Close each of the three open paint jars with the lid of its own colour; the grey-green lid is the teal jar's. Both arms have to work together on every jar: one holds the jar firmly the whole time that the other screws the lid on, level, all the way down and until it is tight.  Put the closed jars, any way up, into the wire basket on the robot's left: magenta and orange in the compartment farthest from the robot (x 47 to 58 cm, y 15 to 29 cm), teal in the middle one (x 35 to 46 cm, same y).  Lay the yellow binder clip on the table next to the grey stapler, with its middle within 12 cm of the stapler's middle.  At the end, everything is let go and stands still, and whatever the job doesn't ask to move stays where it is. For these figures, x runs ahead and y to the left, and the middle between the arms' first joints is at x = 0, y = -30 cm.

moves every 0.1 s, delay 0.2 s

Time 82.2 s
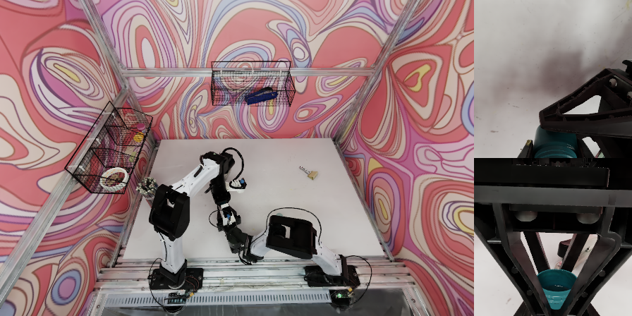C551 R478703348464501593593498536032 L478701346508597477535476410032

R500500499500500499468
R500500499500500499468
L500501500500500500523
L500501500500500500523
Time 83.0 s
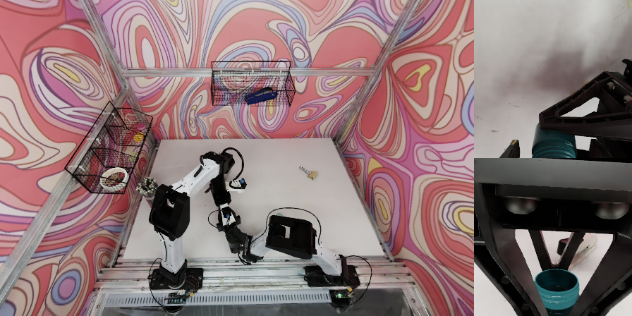C551 R478704348464502593593496536032 L478701346508597477535476409053

R500497500 L499489503
R500497500 L499477507
R512494502 L498466508
R525491505499500501490 L494461505
R548487510497500501490 L491474498497500501500
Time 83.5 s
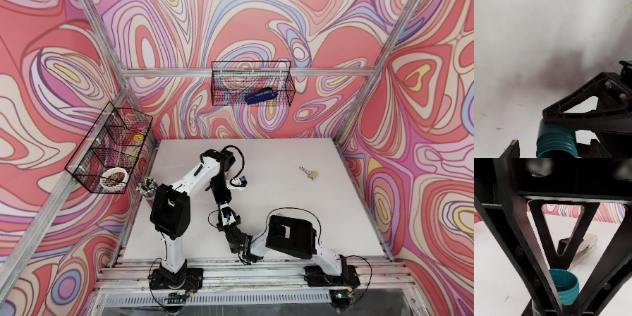C551 R478704348464502593593496536032 L480696350509598480534478409053

R564477518496501502490 L490487494495499502500
R566474534496501506490 L491498492495499502500
R559481545497499507490 L494500495496499502500
R552493552497497505490 L495499498
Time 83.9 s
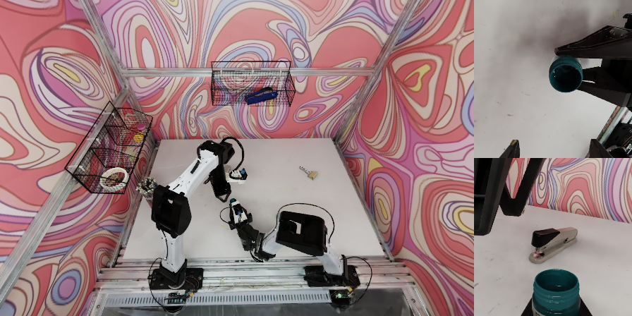C551 R497702353467507594594494534032 L478689350508597479534477409053

R548499551497495504490 L496499498
R546495548499494506490 L509500504501499501500
R545489545501493507490 L523500508503498502500
R548487542503492507490 L549504513506497504500
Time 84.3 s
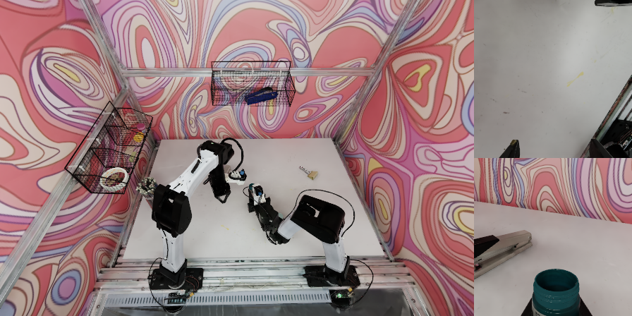C551 R517704374471512595595496530032 L478689350508597477535476409053

R549486539503492507490 L569507513508495505500
R552487533504492506490 L580511508510493505500
R554489529505492505490 L581513504511490505500
R556490522505491503490 L577514498512488503500
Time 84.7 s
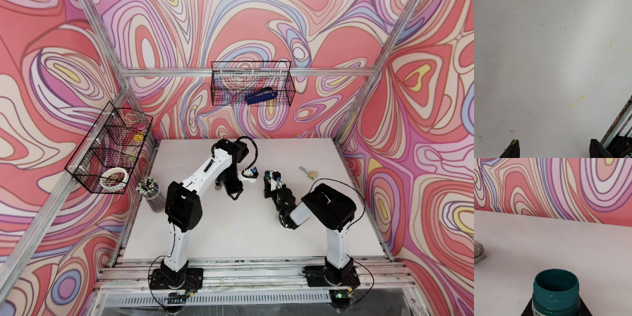C551 R537704390472512595596501528032 L497691354506598483535482408053

R559493518505491502490 L578515494512487501500
R560496510505491500490 L575519486512486500500
R560498505505491500490 L577521483512486498500
R558497498505491499490 L569530480510487499500
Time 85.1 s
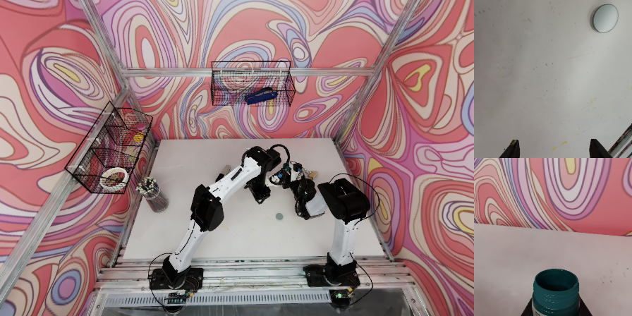C551 R561702400471508596596504528032 L523696350505600493540491409053

R556496494505491499490 L563536481509488498500
R540495491505491498490 L540537491506490500500
R525496491505492498490 L522533500505492501500
R506496493504492499490 L512518509505493499500
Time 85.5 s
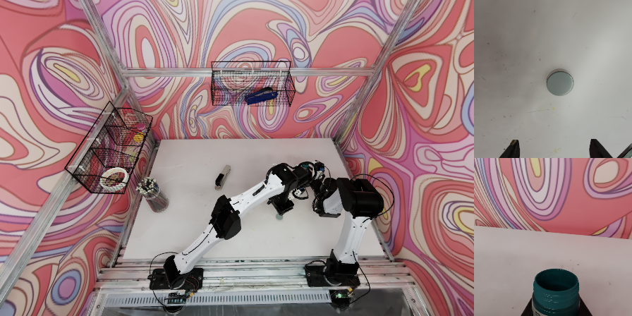C551 R585702400471505596596504529032 L542707340503600497545496411053

R494496496503493499490 L508507511505495498500
R494495497503495499490 L506504509505496498500
R495496498503497499490 L505504508504497499500
R497496499503498499490 L504504508504497499500
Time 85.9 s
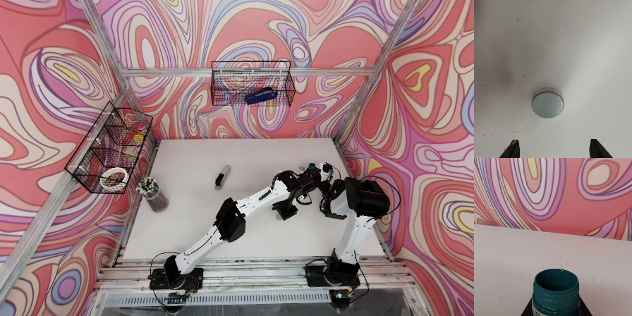C551 R587702399466504594594503534032 L544711341503600498548497413053

R498497499 L504502507504498499500
R499498499 L504502507503498499500
L502502504
L501502502
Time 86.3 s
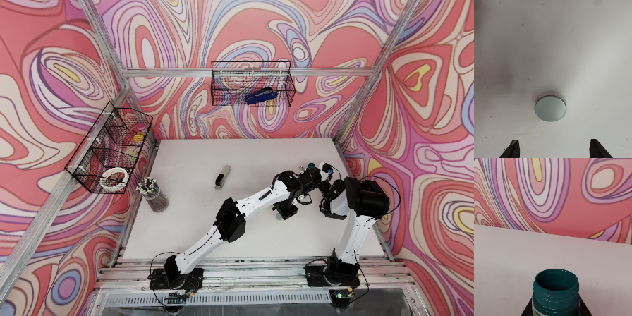C551 R587701399465502594594502535032 L544711342503600501550499413053

L501501502
hold
hold
hold
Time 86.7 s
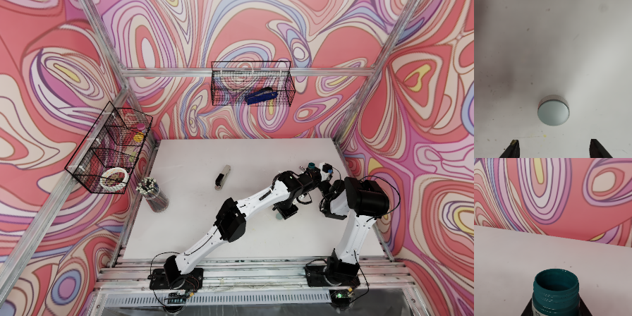C551 R586701399464502593593501536032 L545712343503600501551500414053

hold
L501503500
L500509500
L500519500499500502500
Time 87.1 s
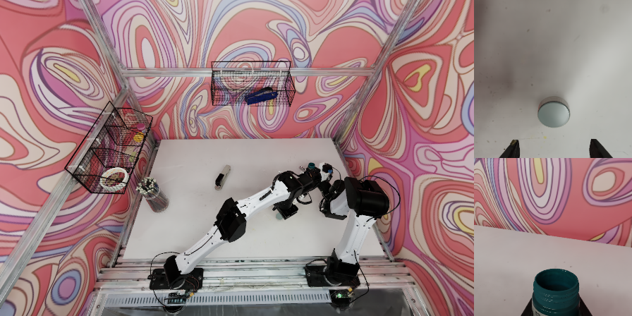C551 R586701399464502593593501536032 L545712343503600502551500414053

L498525500498500503500
L500523501
L499526500498500503500
L498522499498500503500
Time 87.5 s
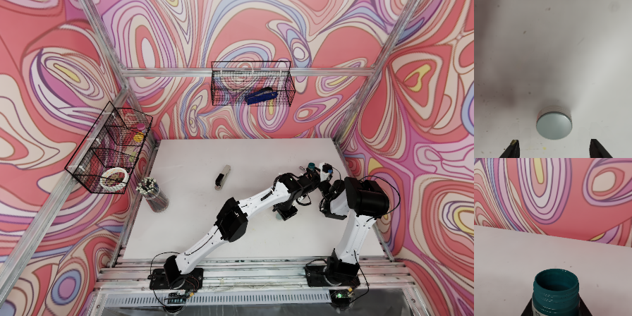C551 R586701399464502593593501536032 L545717343502600501551500414053

L499516499
L499507499
L499503499
L498502498
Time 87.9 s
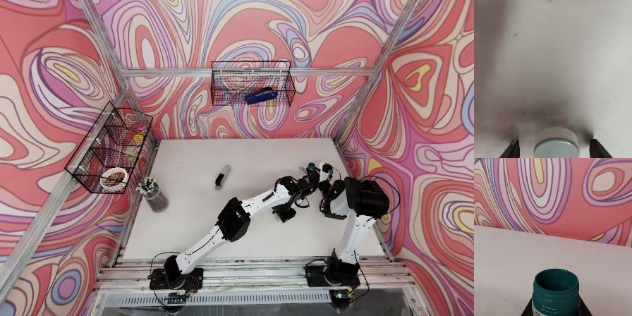C551 R586701399464502593593501536032 L545723343500600500551500414053

L498501498
L497501498
L497501498
L497501498
L498500498
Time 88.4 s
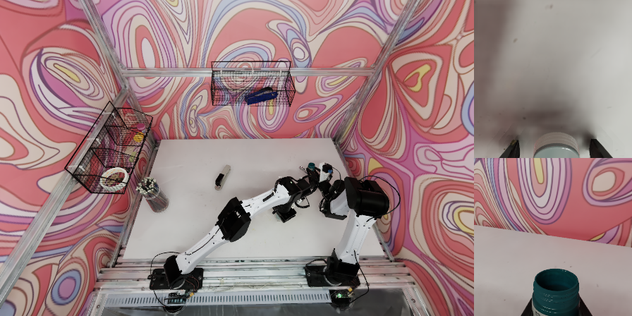C551 R586701399464502593593501536032 L545724343500600500551500414053

L498500498
L498500498
L498500498
L498500498499501501469
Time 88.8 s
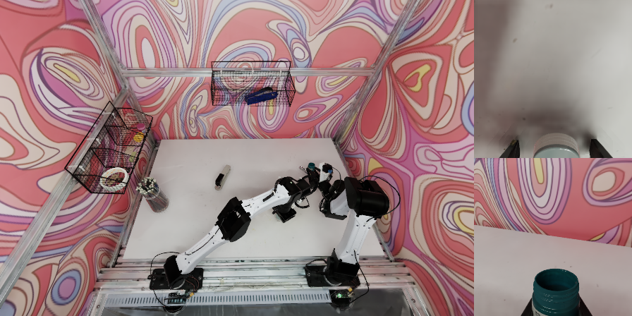C551 R586701399464502593593501536032 L545724343501600500551500414053

L498500498499500501469
L498500498499500501482
L499500498499500501489
L499500498499501501489
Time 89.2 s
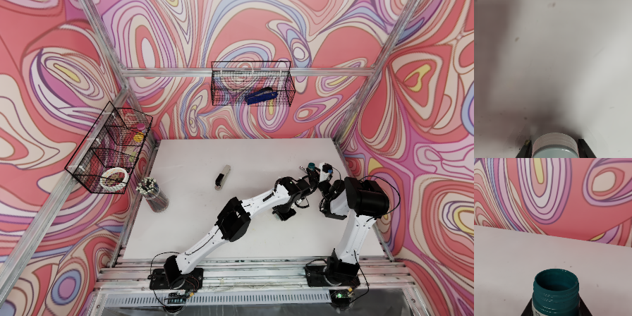C551 R586701399464502593593501536032 L545724344500600500551500414034

L499500498499501501489
R487501503499500501490 L501487500501491498490
R475501506 L505474502503481495490
R451501509498500501490 L500454508503463491490
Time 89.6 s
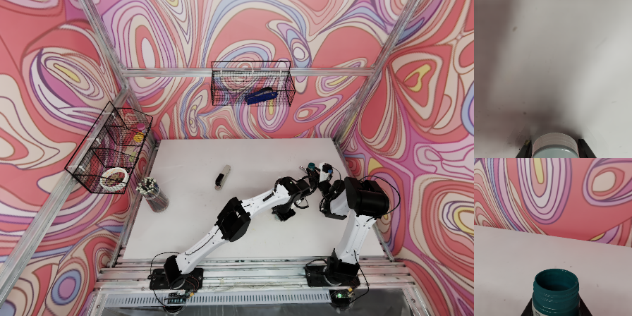C551 R586701399465502594594501535032 L543724343498600499552500414034

R434501510497501501490 L494433513504449488490
R427501508497502501490 L478422522503438487490
R429498505498505501490 L462422528501432488490
R436495500499507502490 L445438529496430492490
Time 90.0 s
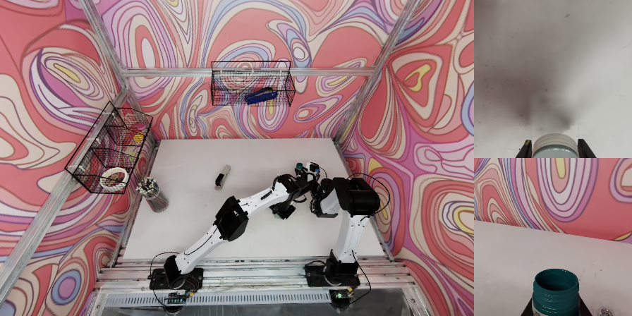C551 R564703399459506591591502541032 L541713345503600501580499441034

R438495496499509502490 L437453528493429495490
R439495488499509502490 L430465521490431498490
R440494484499509501490 L427468515489432499490
R442494477499508501490 L426469507489433499490
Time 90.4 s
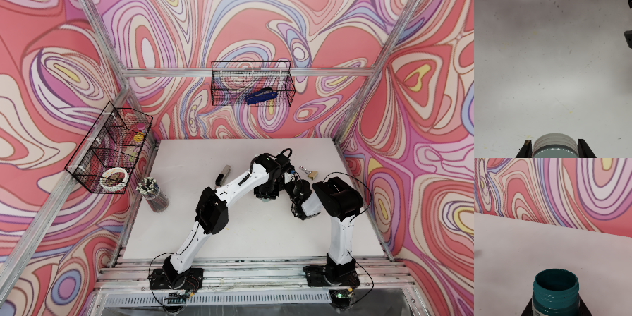C551 R539704395458508590591502542032 L520697355506600499600494507034

R445493473500509501490 L427468502489433499490
R448491467501509501490 L431472495489433500490
R449490463501509501490 L435475490489433501490
R452490459502508501490 L444483485488435502490
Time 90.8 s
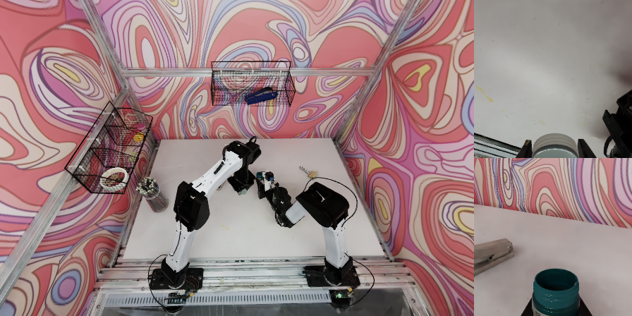C551 R516705383458511590591500542032 L494690358507599491573501568034

R455491456502508502490 L452487482489437503490
R457492453503509502490 L470492485491449502490
R458494451503509502490 L484495489494460502490
R456497455504508502490 L496496494498475501490
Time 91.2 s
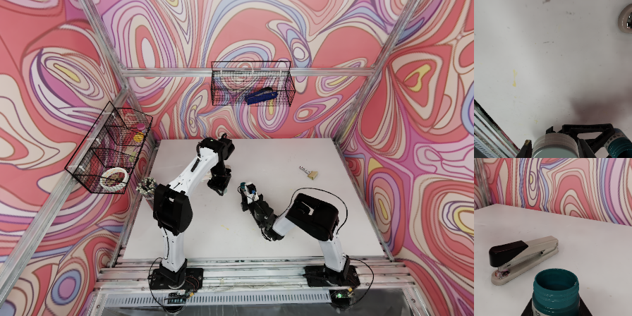C551 R497703366458509590591498542032 L476688355510598485519513597034

R455498460505508503490 L501496496499486500490
R465500474504508503490 L501494498501492499490
R476499483504508503490 L502492499503495498490
R492496495503507503490 L502492500503497498490
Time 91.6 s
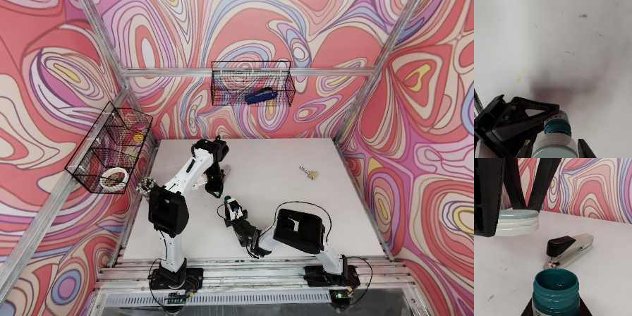C551 R480705350459505591591497542032 L475689353511598482501518598034

R499493500502506503490 L501492500503498498490
R502492503501505503490 L501493500503499498490
R501491502501503504490 L501496500
R499490502501502504490
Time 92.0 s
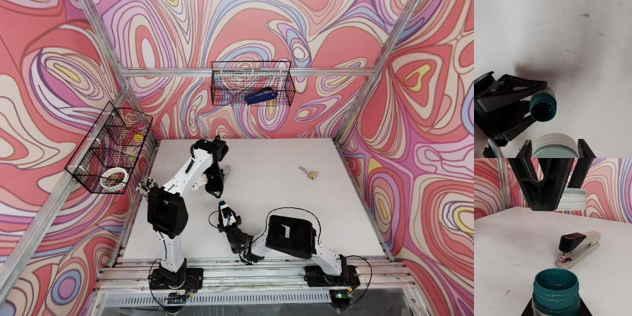C551 R478706348463504593593495538032 L475687353512598484499516599034

R499491502501502504490
R498491502501502503490
R499493501501501503490
R500496500
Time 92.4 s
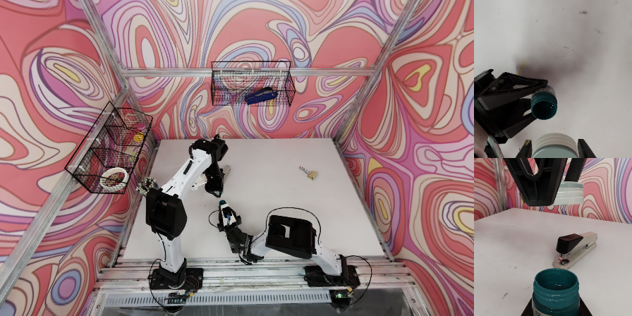C551 R478704348464503593593497536032 L475686353513598485498515599034

R500498499
hold
hold
hold
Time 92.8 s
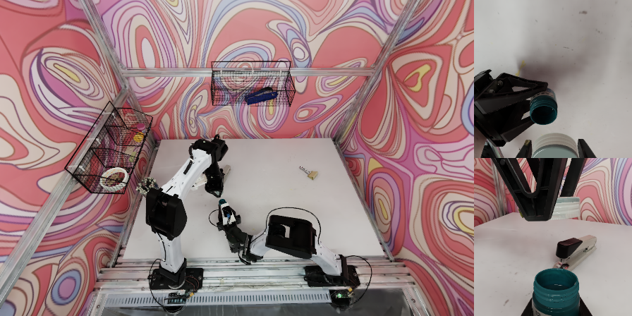C551 R478703349465501594594498535032 L475686353513598485498515599034

L502504498498500501490
L503508497497500502490
L505514494495500504490
L506520491493501505490
L506522491493501505490
L505523491493501505490
L503519494495500504490
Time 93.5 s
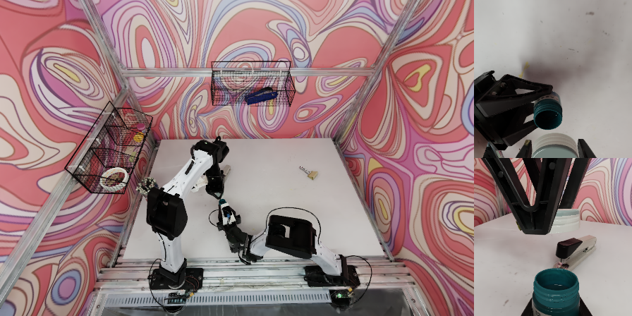C551 R478703349465501594594498535032 L476690351511598481498519598034

L502514496496500503490
L502510498497500503490
L502508499498500502490
L502508499498500502490
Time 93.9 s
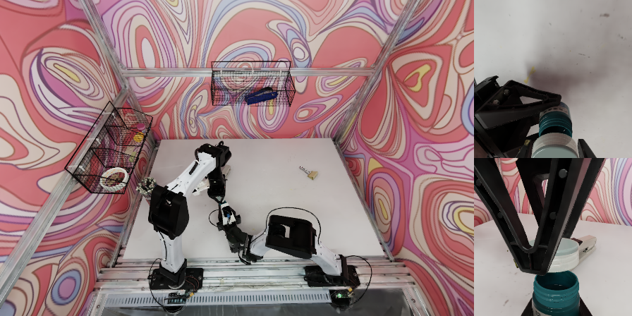C551 R478703349465501594594498535032 L476693349509597478497522597034

L502508499498501502490
L502506499498501502490
L502505499
L501504500
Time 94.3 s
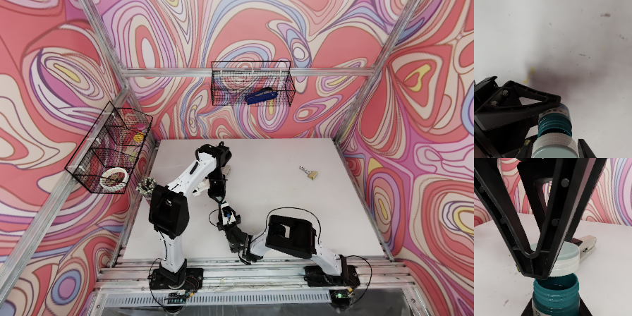C551 R478703349465501594594498535032 L477694349509597477497523597034

L499501500
hold
hold
hold
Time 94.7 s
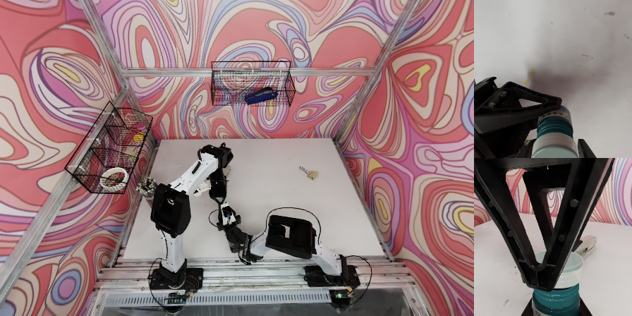C551 R478703348465501594594498535032 L477695349508597476498524597034

hold
L500503499
L500506498
L501509497
L501509497
R501498501 L501506499503522494490
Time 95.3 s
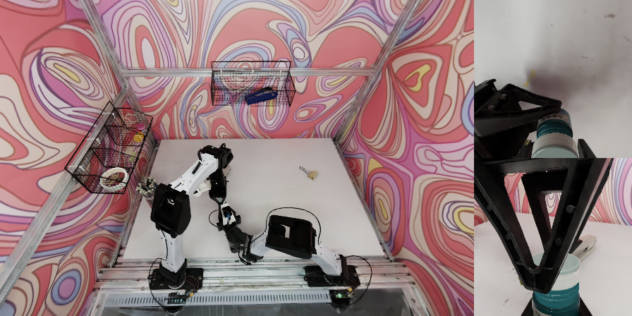C551 R478704348464502593593497536032 L477696348507597475497525597034

R501498502 L501504502505543488490
R501496502 L501502503506561484490
R501496502 L502502503507570482490
R500496502 L503503503507575481490
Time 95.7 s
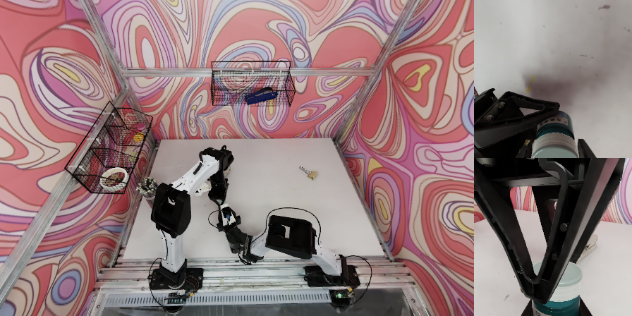C551 R478705348464503593593496536032 L477698348507597475525522594034

R500496502 L503504503507578480490
R500497502 L504503503507574481490
R500498502 L504503503506568483490
R500499501 L504503503505560485490
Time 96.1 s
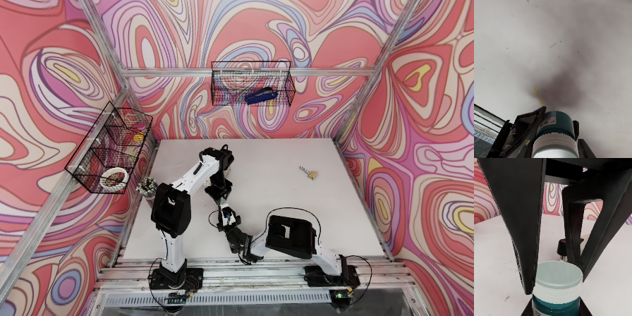C551 R478704348464502593593498536032 L478698348507597476582508556034

L504503503505553486490
L504503503505549487490
L504502503504547488490
L504502503504546488490
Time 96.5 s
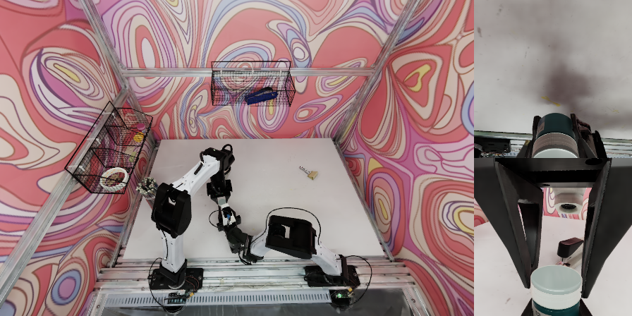C551 R478704348464501593593498536032 L478698348507597476600494507034

L504502503504546488490
L505502502504546488490
L505501502504546488490
L505501502504546488490
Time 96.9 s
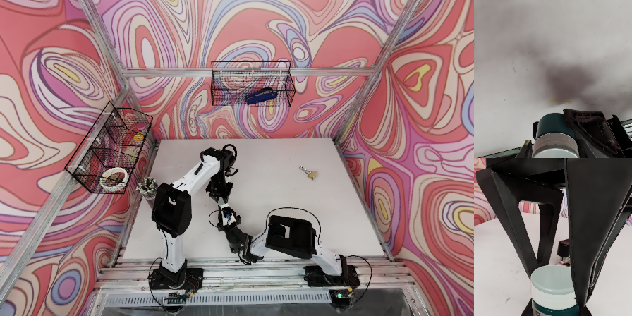C551 R478704348464502593593498536032 L478698348507597476593485467034

L504501501504546488490
L504501500504546488490
L503501500504547488490
R498499499 L503501500504547489490
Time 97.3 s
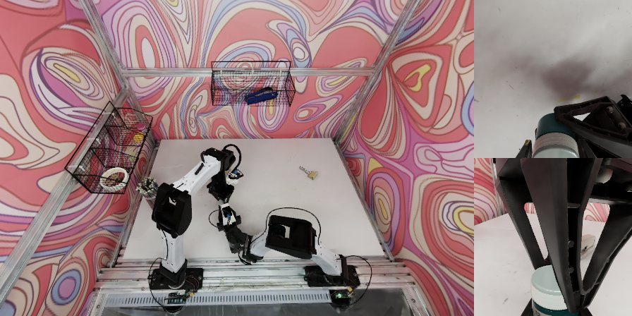C551 R479704348465502594594498535032 L479698348508597476572478434034

L503501499504548489490
R498499499 L502501499504548489490
R497499499 L500500500500500500490
R494499498499496502490 L500500500500500500490
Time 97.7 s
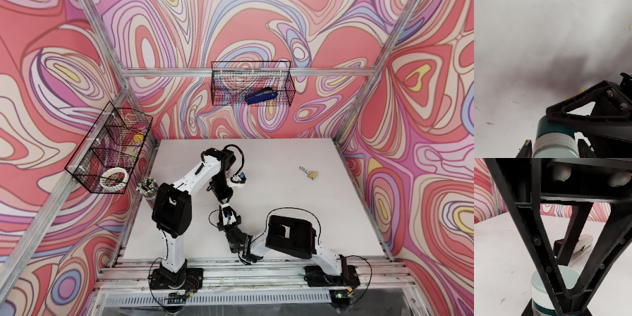C551 R480704349469502595595495531033 L480698349510597477546475415034

R494499498499495502490
R497499499
R498499499 L503500501
L503500501501502498490
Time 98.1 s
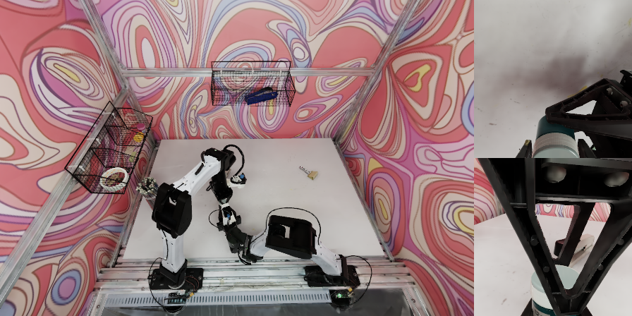C551 R479704348466502594594498534033 L479698348508597476547476415034

L504500501501502497490
R499499500500499499528 L504500501501502498490
R500499500500499499528 L504500501501502498490
R500500499500499499525 L503500501501502498490
R506500501500503499500 L502500500
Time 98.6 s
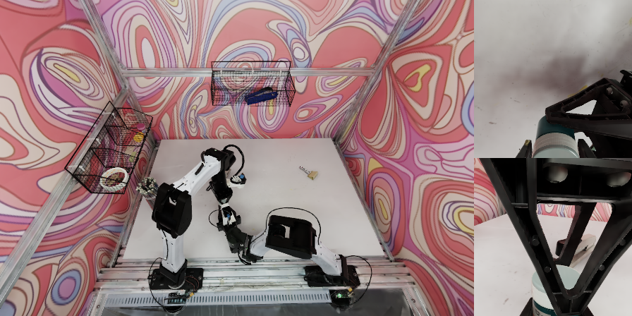C551 R477704348462502592592498538058 L480698348508597477546476414034

R508502502500505499500
R508502503500505499500
R507502502500505499500 L500486504501497498490
R507502502500504500500 L498472507502496498490
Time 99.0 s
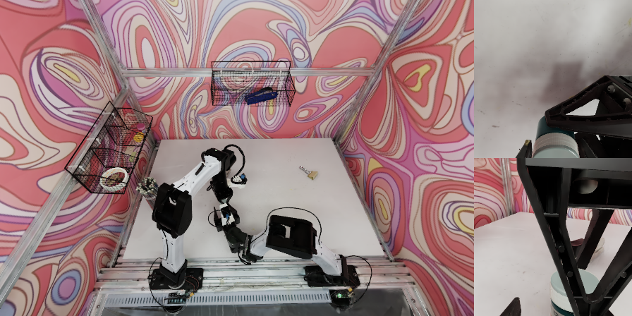C551 R476703348461502592592498539059 L480699349509597478544476414034

R505502501500503500500 L486457528512490497490
R503502501 L473448545520484497490
R512499507 L457448558527478498490
R523494515 L447446562532476500490
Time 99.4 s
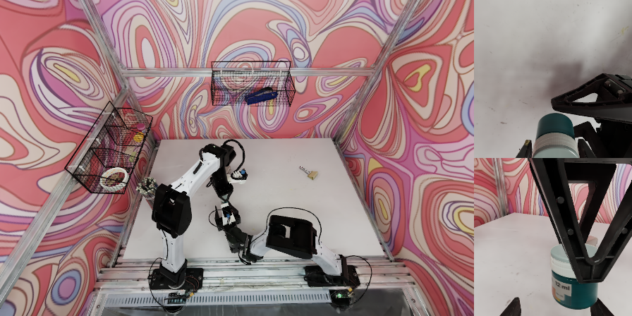C551 R478703348464501593593498536059 L479691355514598486548481414034

R541488529500500497500 L443443562536475502490
R553481543500500496500 L440441562537475503490
R550486558498500488500 L436438558538474504490
R540496566495498479500 L433434555538473505490
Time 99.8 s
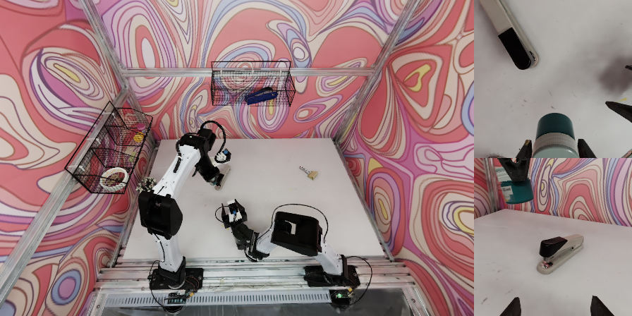C551 R491701356468504595594494532059 L463678371514598516566503425034

R528511569490496470500 L430429547538473505490
R525524568486494464500 L429424542539472506490
R527528565481493463519 L426419534539472506490
R533529562478492464519 L425414527539471507490
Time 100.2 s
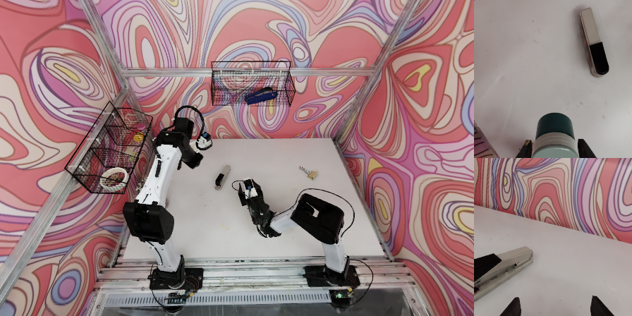C551 R508697380477513596594478526059 L444664384503589546581524447034

R542528554475492466510 L426413518537472507490
R548526548473491469500 L428411511537472507490
R556525537470491472500 L442423505531477506490
R561523529468490475500 L454433502527481505490
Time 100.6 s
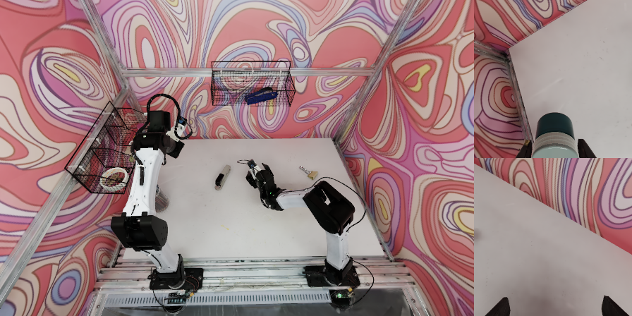C551 R523702403485537592583455532077 L423647389485573567588540476034

R568521517466490480500 L471448502520487504490
R572520507464489484500 L481460501516490503490
R575519493463489489500 L486465500513492502490
R575517483462489493500 L487468500512493502490
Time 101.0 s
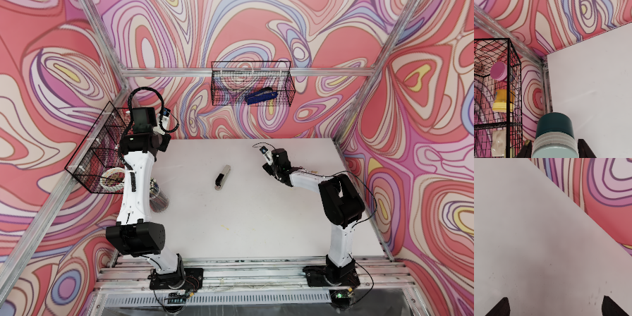C551 R547703415494561579572448546077 L415638389475563573589545491034

R573516470462489498500 L488469499512494502490
R569514461462489503500 L488469499512494502490
R565515450462489509500 L489471499511494502490
R561515443462490514500 L493478499508496501490
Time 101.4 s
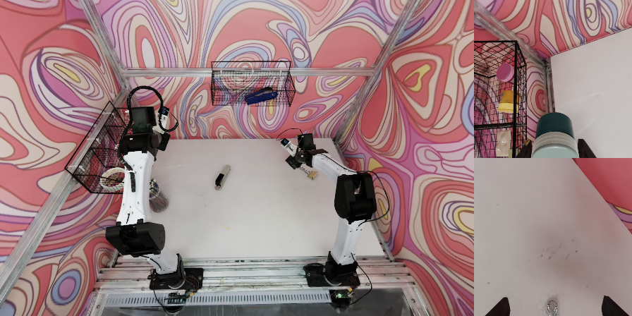C551 R576699415496580559568459560077 L414636390473560575589546495034

R549525442465491518500 L496488500504498501490
R537535444468492522500 L498499501
R511544458475492519500 L499505501
R492545475482493515500 L500506501
